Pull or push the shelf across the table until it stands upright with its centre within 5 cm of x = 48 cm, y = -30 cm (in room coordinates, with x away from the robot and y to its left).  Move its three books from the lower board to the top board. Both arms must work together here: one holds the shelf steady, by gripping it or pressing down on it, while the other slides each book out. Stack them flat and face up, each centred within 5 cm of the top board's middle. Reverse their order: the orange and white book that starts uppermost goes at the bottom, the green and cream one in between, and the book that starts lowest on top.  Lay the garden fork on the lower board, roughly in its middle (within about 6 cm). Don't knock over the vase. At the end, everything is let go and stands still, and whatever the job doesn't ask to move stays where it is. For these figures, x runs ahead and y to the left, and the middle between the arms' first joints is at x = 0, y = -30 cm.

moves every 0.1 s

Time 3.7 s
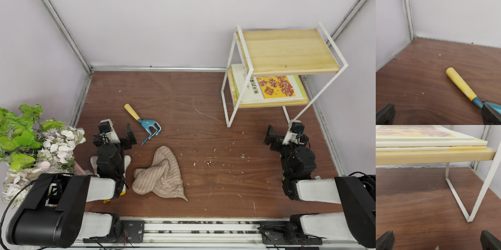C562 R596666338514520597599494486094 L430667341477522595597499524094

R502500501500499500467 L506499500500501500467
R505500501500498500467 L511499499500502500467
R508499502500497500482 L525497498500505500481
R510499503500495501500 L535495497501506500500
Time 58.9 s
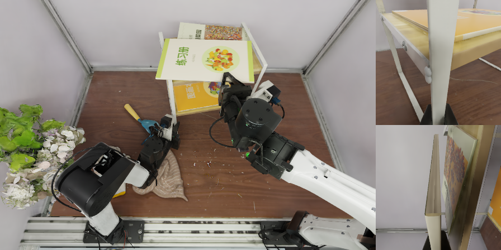C562 R527598342488501599506600500006 L491668345539517590592499461011

R499481507504499505496
R499481508504499505496
R499481506504500505496
R499481503504500505496
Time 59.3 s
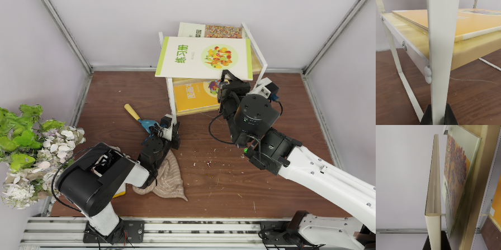C562 R526598344488501599506600500006 L491668345539517590592499461011

R500481501504500505496
R501480500504500505496
R501480500504500505496
R501481500504500505496
R501480500504500505496
R501481500504500505496
R501481500504500505496
R501480500504500505496
R501480500504500505496
R501481500504500505496
R501481500504500505496
R501480500504500505496
R501480500504500505496
R501481500504500505496
R501481499504500505496
R501481499504500505496
R501481499504500505496
R501480499504500505496
R501481499504500505496
R501481499504500505496
R501481499504500505496
R501481499504500505496
R501481499504500505496
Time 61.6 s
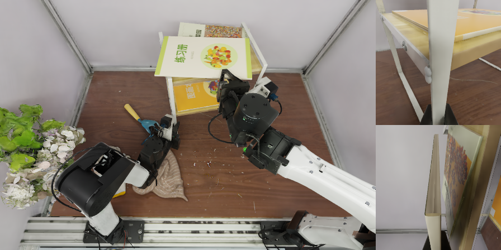C562 R526598345488501599506600500006 L491668345539517590592499461011

R502481499504500505496
R502482499504500505496
R502486499504500504496
R502488499503500504496
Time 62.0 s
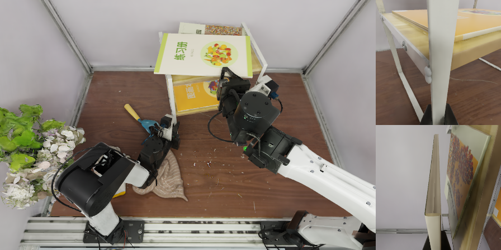C562 R526596345488500599505600501006 L491668345539517590592499461011

R502488499503500504496
R511486495503499504496 L499500500500500500540
R521484492503498504496 L499500499500500500540
R534482490503497504496 L504499496501503499540
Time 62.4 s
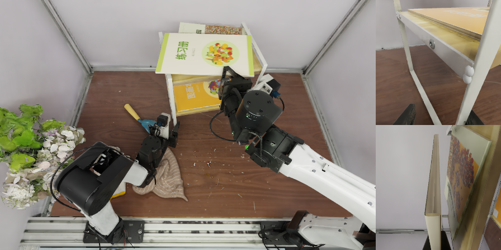C562 R528596345487500599506600500006 L486668348531518593595500468054

R544481486503497504496 L515498491501508499521
R548483489503496504496 L515495482500510499513
R546488493502494504496 L516492472499513499500
R531496496501493503496 L518490472499514499500
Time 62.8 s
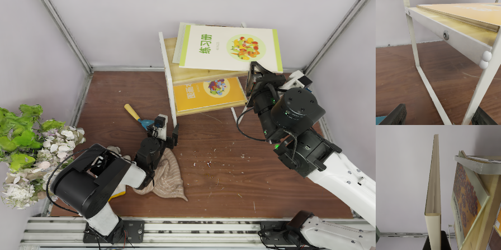C562 R545591345488497599504600503006 L483669346529521594596500471070

R527501497500492502496 L516483467499514499500
R526502498500491502496 L515480462498514500500
R522500497500492502496 L516482463498514499500
R528495496502493503496 L524474469495514500500
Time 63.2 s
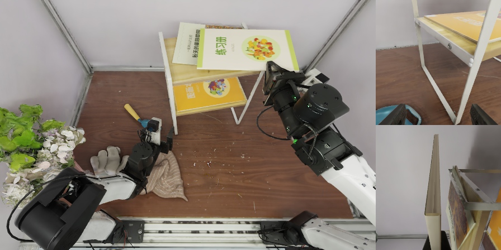C562 R556593347485500599505600500006 L479662339528521594596501472070

R527492495503492504496 L530472473491515502500
R525493495503492504496 L533472475489515502500
R524493495503493504496 L535466479489515502500
R520493495503491504496 L535473480486514503500
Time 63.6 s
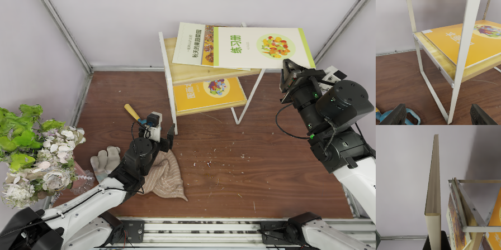C562 R567593348483500599504600500006 L481650336529526592595502470070

R522494495503491504496 L535473479484514504500
R515493494503493503496 L532479479487514502500
R514492493503493503496 L531476479487513502500
R515491493503492503496 L531474478486513502500
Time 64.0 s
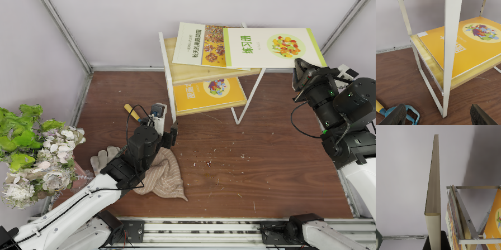C562 R575593350479502598503600499006 L484641335527538588595504469070

R521490494504492503496 L535462478487513501500
R517489494504494503496 L532467480490513498500
R514489495504494502496 L531473479490513499500
R514488496505493502496 L531477479489512500500
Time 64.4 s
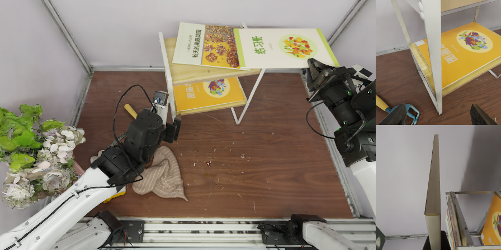C562 R584594350477502597501600498006 L487629333527545585595505468070

R520488498505493502496 L535467480489513499500
R516488499505494502496 L532469481492512497500
R513485500505494502496 L530469482494512497500
R509480498507493501496 L531471481494512497500
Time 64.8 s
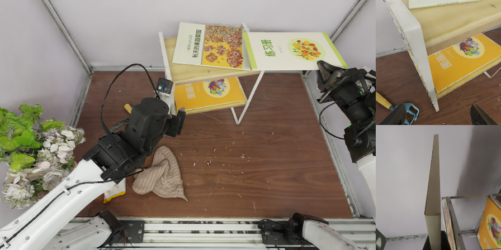C562 R591596351476504597500600495006 L490619333526548584594505468070

R513477498508493501496 L535463482494513497500
R512477498508495500496 L533467482496512495500
R505479497508496500496 L531467482496512495500
R498479497508496500496 L532468483495512496500
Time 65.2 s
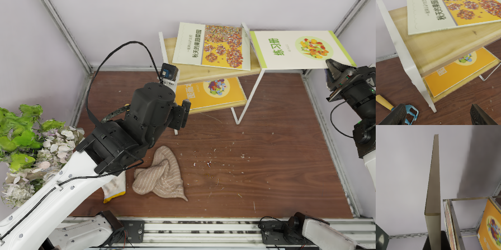C562 R597596351472503596499600496006 L493607332526550582594505467070

R498480496508496500496 L535460484495512496500
R500480497507497500496 L533468484496512495500
R500482497507498500496 L532472488496512496500
R498482497506499500496 L534475495496513497500
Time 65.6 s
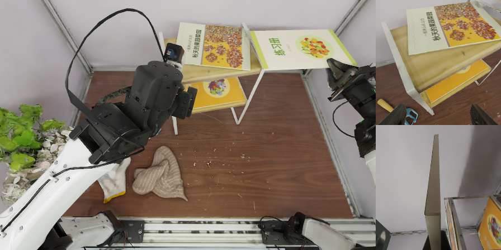C562 R597595351471502596499600497006 L496597333527550582594505466070

R497482497506499500496 L538472500496513496500
R498482497506499500496 L538479509498514495500
R498482497506499500496 L538488514498515495500
R498483497506499500496 L538495521499515495500
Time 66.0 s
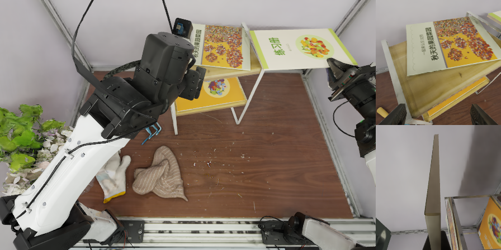C562 R597595351470502595499600497006 L501589341526549583594504467070

R498483497506500500496 L542498525500516494500
R499484497506500500496 L544499525501518494500
R499484497506500500496 L545495527503518492500
R499484497506500500496 L543489516504518491500
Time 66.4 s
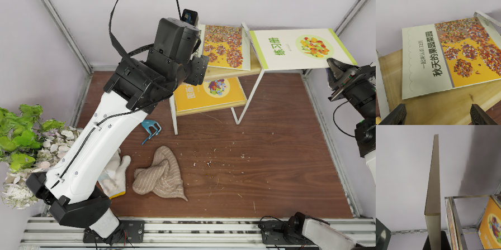C562 R597595351470502595499600497006 L504594356525552582594506467070

R499484497506500500496 L544489516505518490500
R499484497506500500496 L546490517505518491500
R499485497505500500496 L545489517506518491500
R499488497504500499496 L544494517505518491500
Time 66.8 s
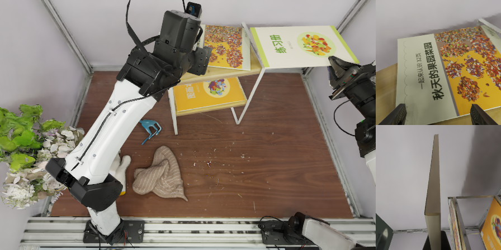C562 R597593351470500595498600500006 L506595364527549583594505466070

R499491498503500499496 L543496511503518492500
R499493498 L543492508504517492500
R499494498 L542490505504517492500
R499494498 L540490499503517492500
